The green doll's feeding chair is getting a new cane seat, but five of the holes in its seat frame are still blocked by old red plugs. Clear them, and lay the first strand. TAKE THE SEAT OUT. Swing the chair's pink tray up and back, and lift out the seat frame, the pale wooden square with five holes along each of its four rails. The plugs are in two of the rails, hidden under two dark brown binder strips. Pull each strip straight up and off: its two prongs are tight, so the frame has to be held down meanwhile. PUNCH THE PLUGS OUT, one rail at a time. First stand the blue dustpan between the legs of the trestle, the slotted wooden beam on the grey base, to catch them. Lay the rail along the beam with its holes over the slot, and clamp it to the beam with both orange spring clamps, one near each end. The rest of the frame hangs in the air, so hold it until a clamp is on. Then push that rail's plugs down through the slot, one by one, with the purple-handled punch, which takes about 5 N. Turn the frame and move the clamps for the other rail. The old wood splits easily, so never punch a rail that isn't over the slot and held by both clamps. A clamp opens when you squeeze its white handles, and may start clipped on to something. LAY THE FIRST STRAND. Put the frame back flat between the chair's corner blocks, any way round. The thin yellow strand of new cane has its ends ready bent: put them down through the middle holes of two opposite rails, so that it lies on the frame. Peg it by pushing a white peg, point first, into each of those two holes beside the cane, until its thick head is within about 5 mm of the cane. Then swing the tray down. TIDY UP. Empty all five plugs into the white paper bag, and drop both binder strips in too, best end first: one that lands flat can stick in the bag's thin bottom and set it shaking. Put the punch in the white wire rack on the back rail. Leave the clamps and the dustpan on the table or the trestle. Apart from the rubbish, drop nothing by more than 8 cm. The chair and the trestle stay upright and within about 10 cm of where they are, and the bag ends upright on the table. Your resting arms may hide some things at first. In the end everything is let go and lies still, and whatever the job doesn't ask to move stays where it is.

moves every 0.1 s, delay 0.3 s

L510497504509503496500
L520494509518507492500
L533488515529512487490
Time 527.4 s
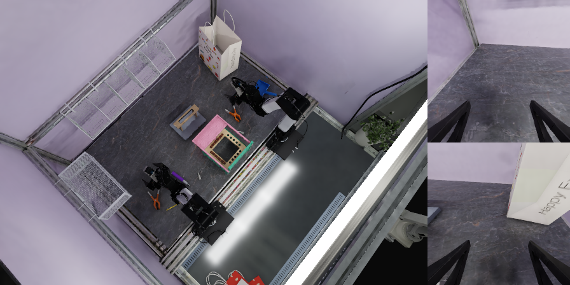C575 R527861426432543560565497576091 L419852307421543543550505586091

L541479521538515483489
L545473526542518480487
L546470528543520477493
L549470529541522474490
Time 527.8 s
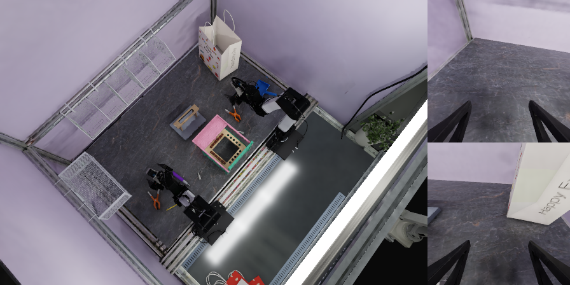C575 R527861426432543560565497576091 L427852308430544557555483582082

L552469529539524471493
L554468529536526469489
L555466528533528468493
L557466527529530467489
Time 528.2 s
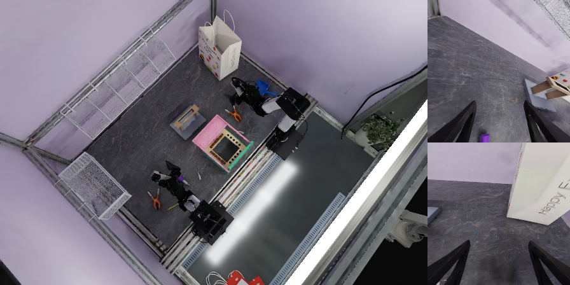C575 R527861426432543560565497576091 L441847313453535581556441558069

L559469526526532465493
L562472524520534464489
L562472522516535464493
L555470519512532469491
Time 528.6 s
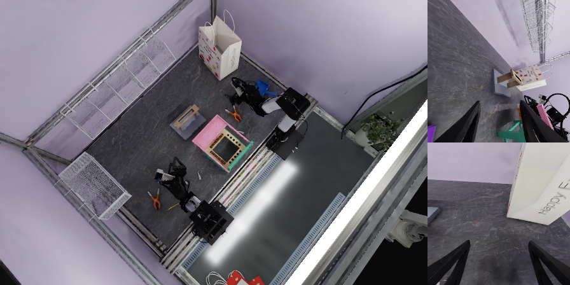C575 R527861426432543560565497576091 L455840319484520597540412525055

L546470517510529474495
L532473513507521482500
L522478509506516488500
L512483505505510494500
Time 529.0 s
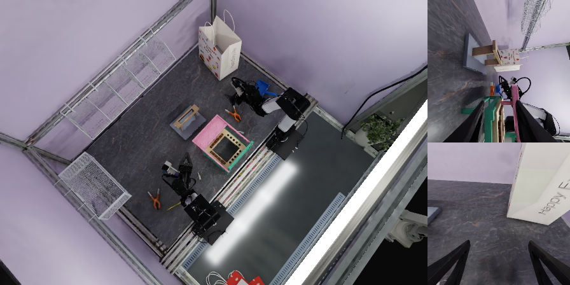C575 R527861426432543560565497576091 L470836324520510598510401508044

L506487503504506498500
L503488503504503501500
L502489503504502502500
L501489503504502503500
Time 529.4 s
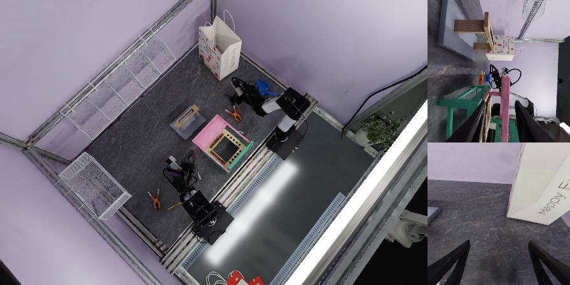C575 R527861426432543560565497576091 L474834326531505595498400506044

L500489503504502503500
L500490502504501503500
L500492501503501502500
L501496500
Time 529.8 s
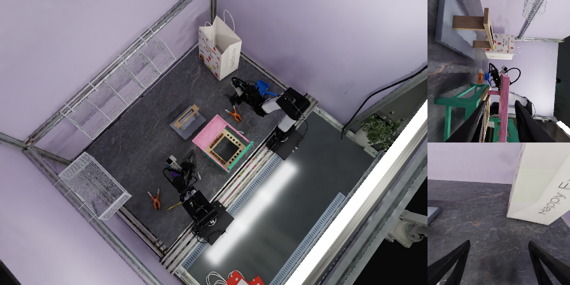C575 R527861426432543560565497576091 L474833326533505594498400505044

L501498500
hold
hold
hold
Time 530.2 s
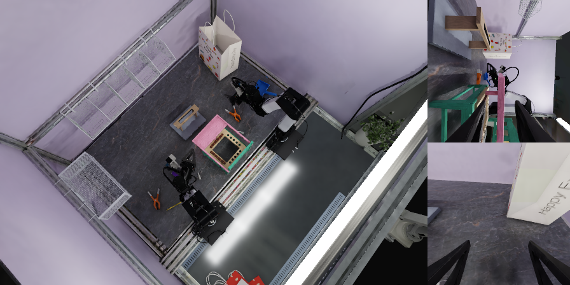C575 R527861426432543560565497576091 L475831326533503594500400503044

L503499511501499501500
L507499522503498502500
L507500530503498502500
L502503531501495501500
L496503525500494500500
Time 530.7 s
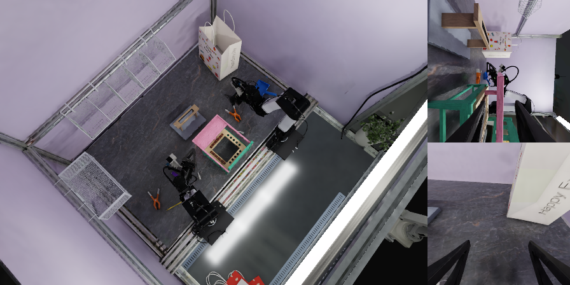C575 R527861426432543560565497576091 L478830329536501593501400501044

L495502519500494500500
L493507511499495500494
L493509506498495499494
L494508503498496499500
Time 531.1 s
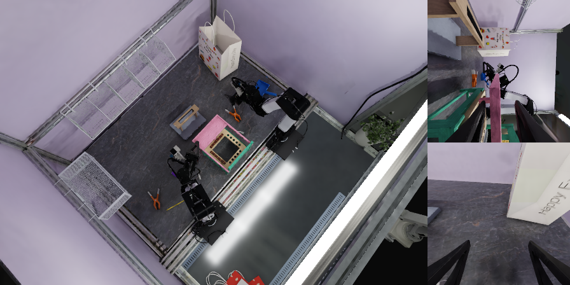C575 R527861426432543560565497576091 L480829337537499593503400498044

L495507502498497500500
L496507502498497500500
L496507501498497500500
L496507500498498500492
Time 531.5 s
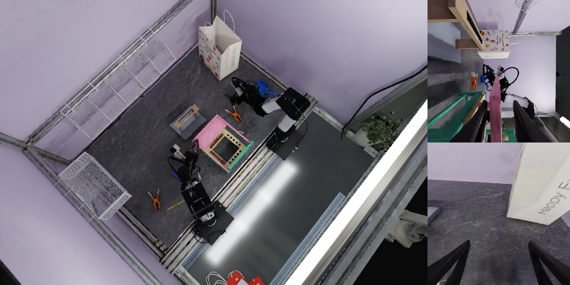C575 R527861426432543560565497576091 L480829338535499594502400498039

L496506498498499500492
L499490497504499506489
L502475496509500512493
L505464494513500516495
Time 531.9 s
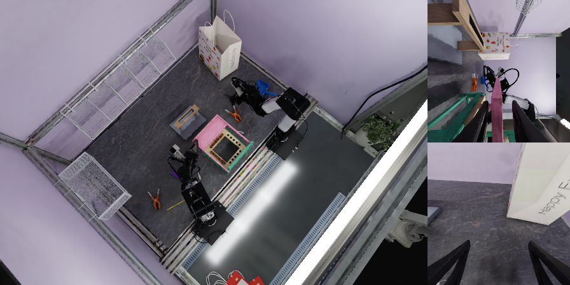C575 R527861426432543560565497576091 L479830339533500594502400499031

L506456492516499518500
L508455491516500519500
L509456490516499519500
L512457489516500520500
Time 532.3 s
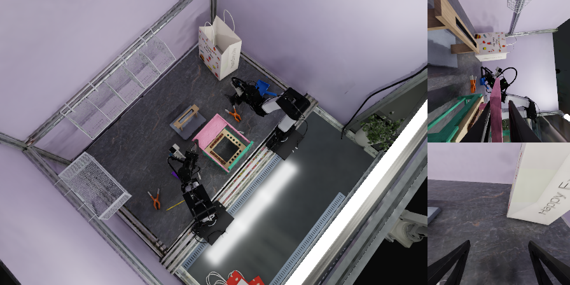C575 R527861426432543560565497576091 L480823337533494594513401490024

L514457487517500520500
L516459486517500521500
L518460484517500521500
L521461482517500521500
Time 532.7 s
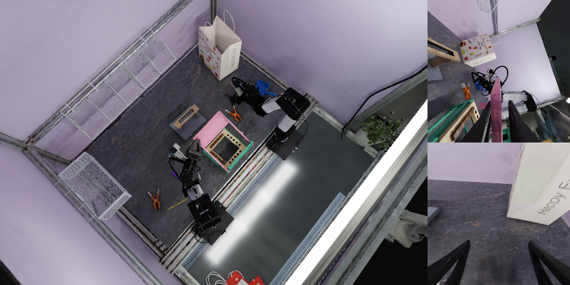C575 R527861426432543560565497576091 L483810334534485593529408474024

L522463481516500520500
L523467480515500520500
L523472480514499519500
L523476480514499519500
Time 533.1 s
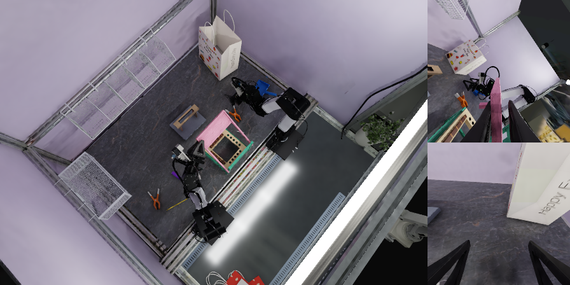C575 R527861426432543560565497576091 L489799328538475589546422458024

L523479479514499518500
L524482478513498518500
L526485477513498518500
L527488475513498518500
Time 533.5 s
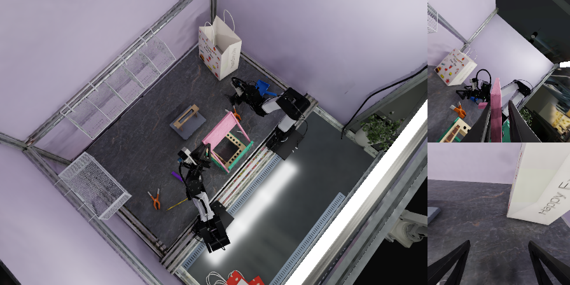C575 R527861426432543560565497576091 L496789322544468584558439446024

L526492476513497518500
L526497477512497517500
L526499477512496518500
L526502478511496517500
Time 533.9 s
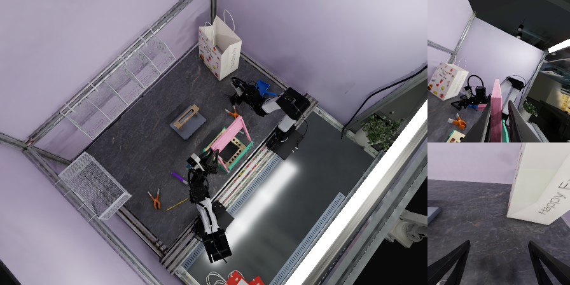C575 R527861426432543560565497576091 L506782313551461577567462436024

L525505480511496517500
L524510482510495516500
L521514486508495515500
L514516494504494512500
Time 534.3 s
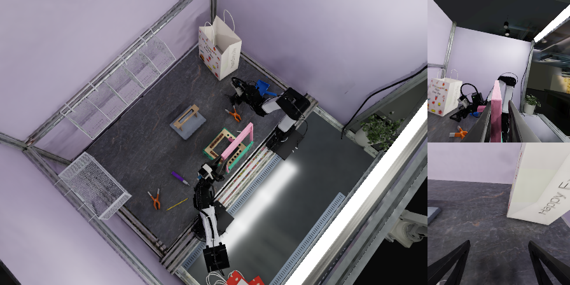C575 R527861426432543560565497576091 L516778302559457568571488431024

L510517498502494510500
L508518500500495509500
L509518499500496508500
L508518500499496507500
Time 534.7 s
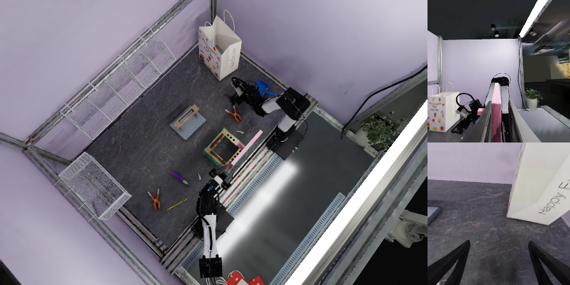C575 R527861426432543560565497576091 L523778295564455563573508432024

L506518501498496506500
L505517502498496506500
L502517504497497504500
L503517504497497504500
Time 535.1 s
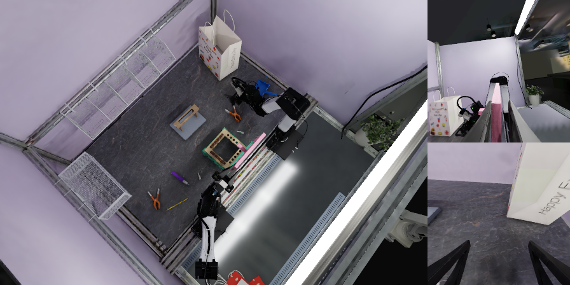C575 R527861426432543560565497576091 L526779292566456561573516433024

L504517503497498504500
L505516501497498504500
L502515503496498503500
L500515505496498502500
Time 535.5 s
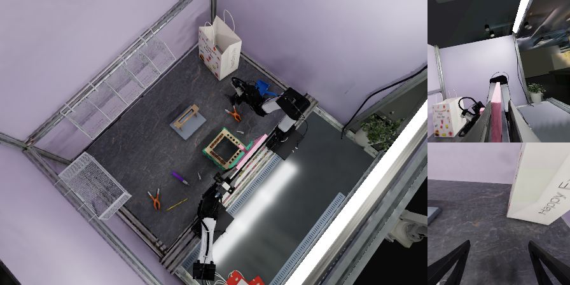C575 R527861426432543560565497576091 L527780291566456561573520435024

L499514507495498501500
L499514506495498501500
L499514506495498501500
L499514506495499501500
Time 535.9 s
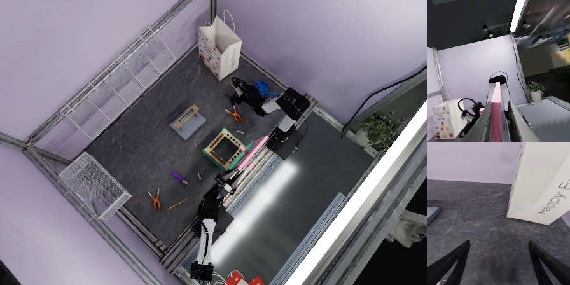C575 R527861426432543560565497576091 L528780291567457560573523435024

L500511505495499500500
L500507503497500500500
L500503501
hold
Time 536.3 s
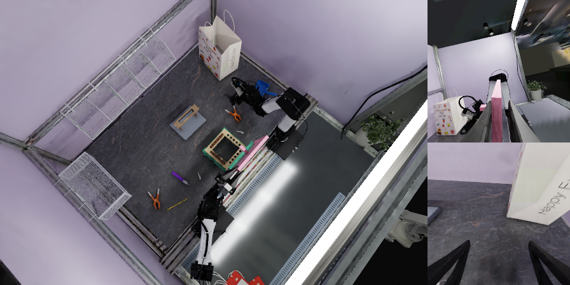C575 R527861426432543560565497576091 L528783292567459562573521435024

hold
hold
hold
hold
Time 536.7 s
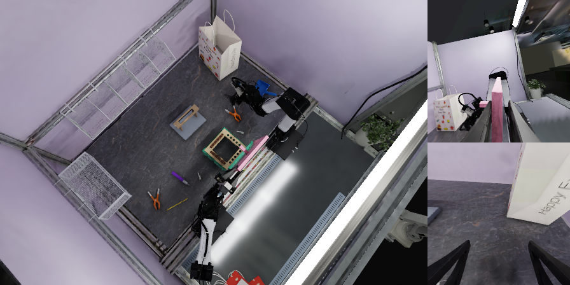C575 R527861426432543560565497576091 L528783292567460563574520435024

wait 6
R515499498498499497494 L496501496500500500511
R530497496496498495494 L492504494500500500511
R552495492492497490487 L487508488499500500511
R564496487490495487490 L485511485499501500505
R572503480485492483485 L490509485
R575514471481489479490 L495506487498505500500
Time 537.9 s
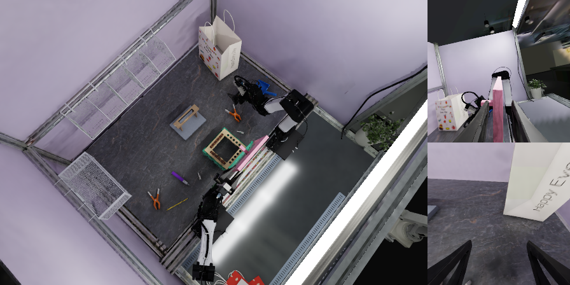C575 R539857427435545561567497574079 L525785291565460565575521438037

R574518466477487478484 L501502490498506500500
R570512463477484480489 L504500492499505500500
R566508461478483483485 L503500495499503499500
R561505459478482486491 L502500497
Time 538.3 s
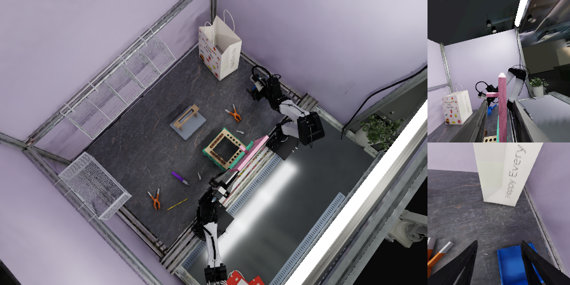C575 R564855427444559558569494572062 L522787288565460565575521438038

R546504460481482490490
R533501463484482493494
R516499469489484497495
R506497476492487499500 L500502501
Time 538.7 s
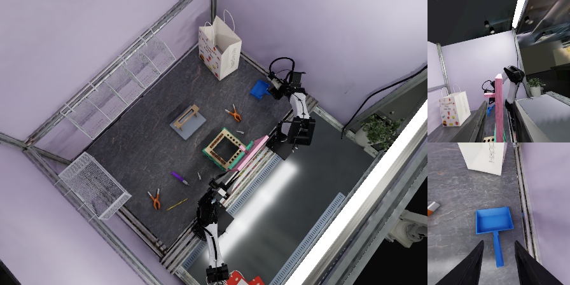C575 R592856420456580541566497575044 L522787287566460563574522436038

R498497483495490501500 L500502502
R496496488497493502500 L500501502
R495496491498495502500 L499501502
R495495494498497503500 L499500501
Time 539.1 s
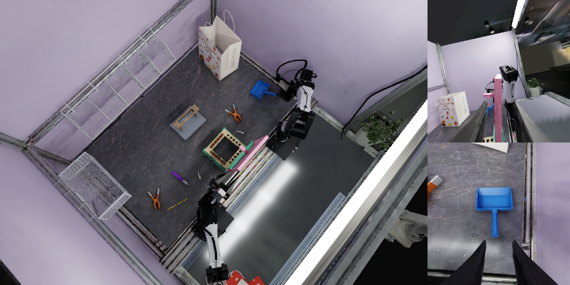C575 R597856415456584532558499581041 L522787287566460563574521436038

R495495495499498503500 L498499501
R496495496499498503500
R496495497499498503500
R496496498
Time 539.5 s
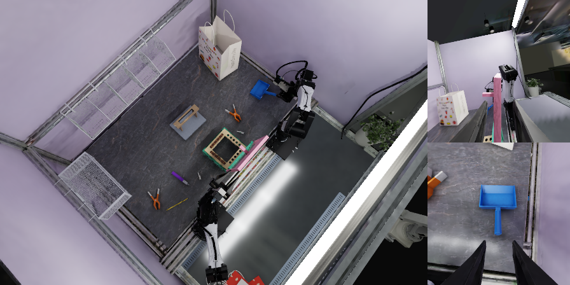C575 R596856414455584530556500583041 L522787287567461563573520435038

R497498498
R498500498
hold
hold
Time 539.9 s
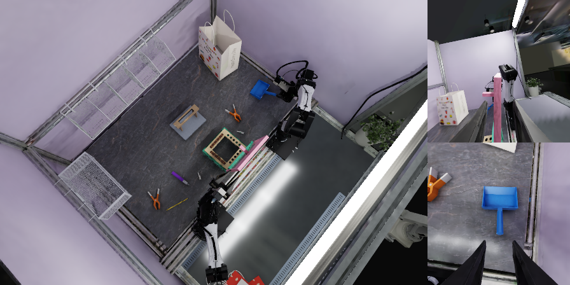C575 R595855413453583529555502584041 L522787287567461563573520435038

hold
hold
R496508504500501500500
R491516508499502500500
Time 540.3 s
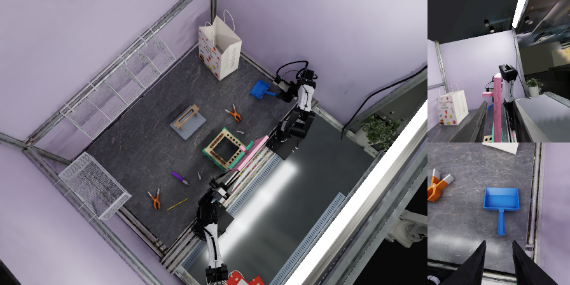C575 R595855413452583529554502584041 L522787287566460563574520435038

R488524512
R487528513498503500500
R491526514499505499500
R494523514500505498500
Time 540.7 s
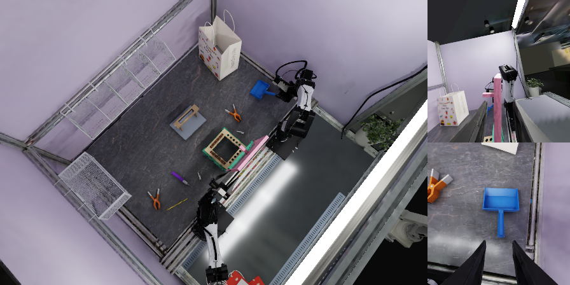C575 R593858415451583528554503584041 L522787287566460563574520435038

R496519513501505497500
R497517511501504497500
R498515509501504497500
R499515507501503497500
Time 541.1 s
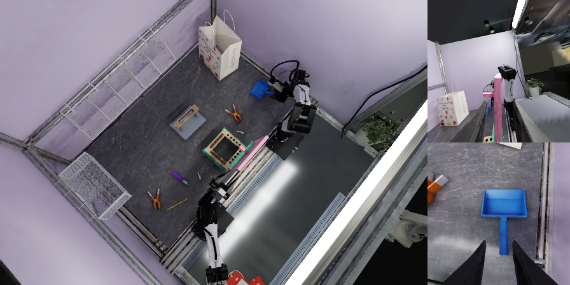C575 R589864417450583527555506584041 L522787287566460563574520435038

R500512505500503497490
R501509503500503497490
R502506502500503497494
R502506500500502498500
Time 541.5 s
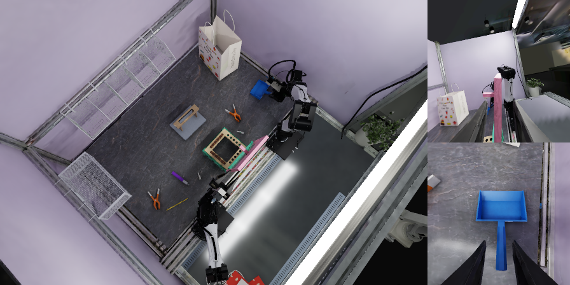C575 R588867419451583528556505583037 L522787287566460563574520435038

R502506499499502498500
R502506499
R502505499499501498490
R501503500500501498490
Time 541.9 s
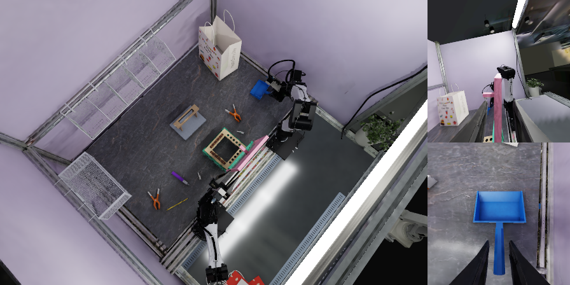C575 R588868420452583529556504582031 L522787287566460563574520435038

R500502500500500499494
hold
hold
hold
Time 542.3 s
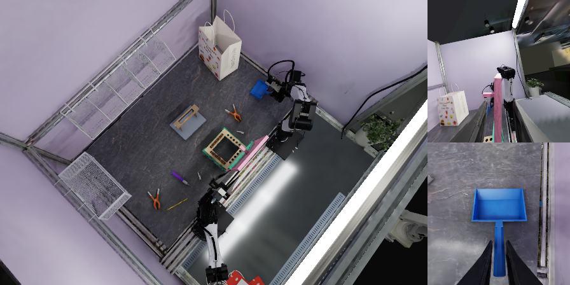C575 R588869419454584529557504582021 L522787287566460563574520435038

R500500500500500500480
R500500500500500500480
R500500500500500500487
R500500500500500500487
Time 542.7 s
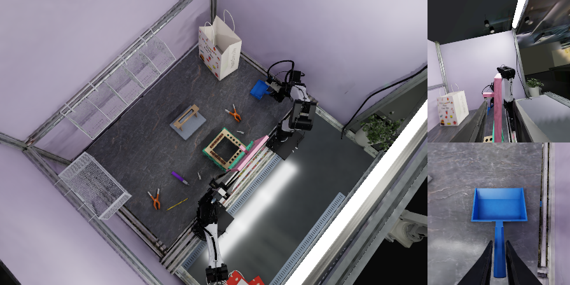C575 R588869419454584529557504582015 L522787287566460563574520435038

R500499500500500500487
R500486500
R500473500
R490462493499500501490
R479456488
R460465472496500503490
R447476459492501504490
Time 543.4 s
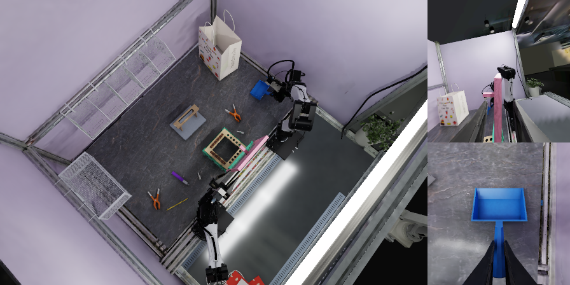C575 R588865419454584528558504582015 L522787287566460563574520435038

R441484453489503504490
R441489451488506504490
R444491453487509503490
R445491457488511503490
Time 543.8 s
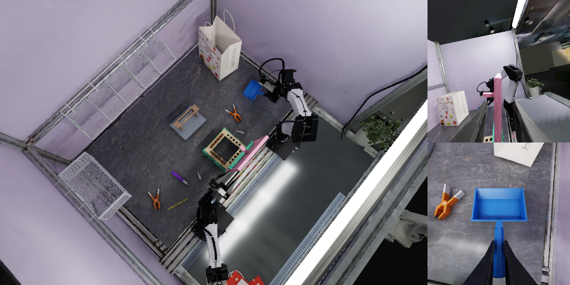C575 R567854407449583522549507587015 L522787287566460563574520435038

R445489462489514503490
R442485468492515504490
R437479473493517506490
R431473476493518508490
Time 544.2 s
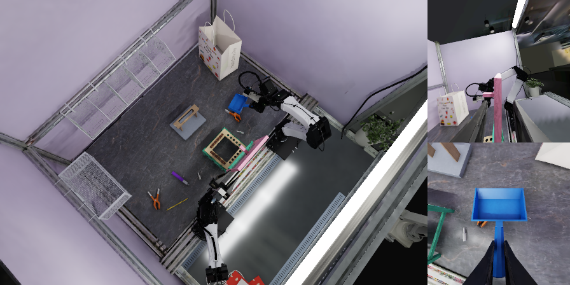C575 R550854389449586509545518587015 L522787287566460563574520435038

R427471476492520510490
R425471474491521510490
R425471471489522510490
R425471469487522510490
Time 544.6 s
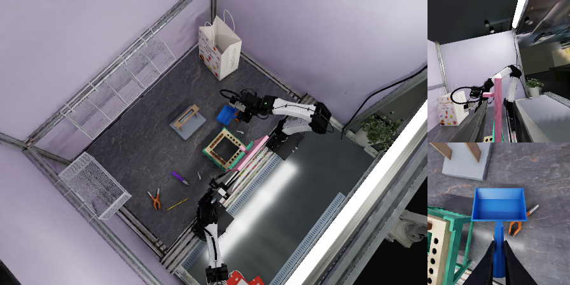C575 R529852373452588502552527581015 L522787287566460563574520435038

R430472472488521510490
R437474475488519509490
R450482484491516508490
R460489490494513507490
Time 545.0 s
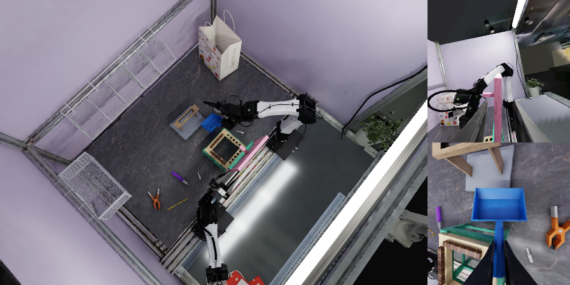C575 R510849361450587498561537570015 L522787287566460563574520435038

R471500498497509506490
R475506502499506506490
R478505504501504507490
R480504504502503507490
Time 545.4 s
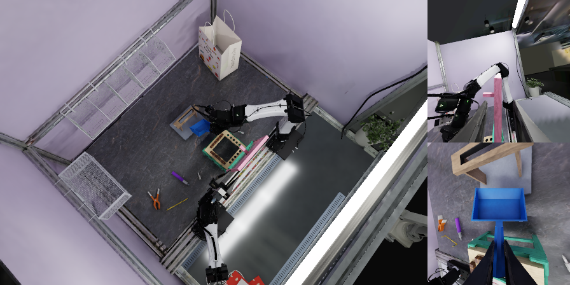C575 R498850355449586496569543558015 L522787287566460563574520435038

R485501505502502506490
R488499505502502505490
R490496504502502505490
R491495504502502504490
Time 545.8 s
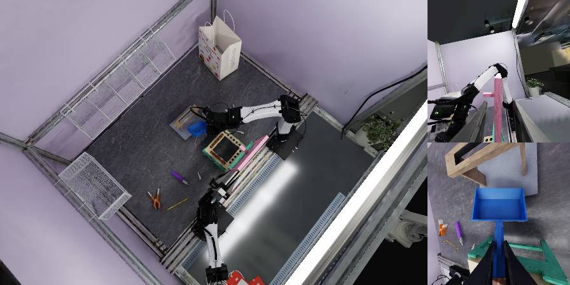C575 R495852355447585497569545557015 L522787287566460563574520435038

R492496504503501504490
R493496505503501504490
R494496504502501503490
R496498503
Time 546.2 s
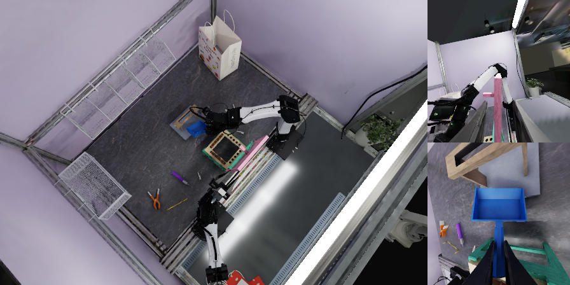C575 R494852355446584497569546556015 L522787287566460563574520435038

R498499502
hold
hold
hold
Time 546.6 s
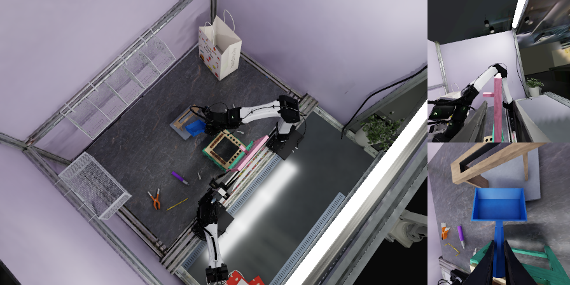C575 R493852356444583499568547556015 L522787287566460563574520435038

hold
R498500502501500501490
R496501504
R494502505501500502490
R495502505
R494502505502499502490
R494502506502500502490
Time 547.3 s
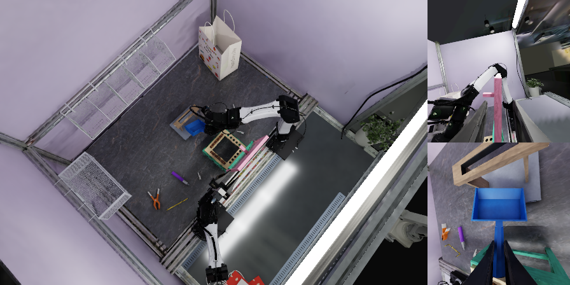C575 R492852356443582499568547556015 L522787287566460563574520435038

R494503507502500502490
R494504508502500502490
R494503509502500502490
R495503508503500502490
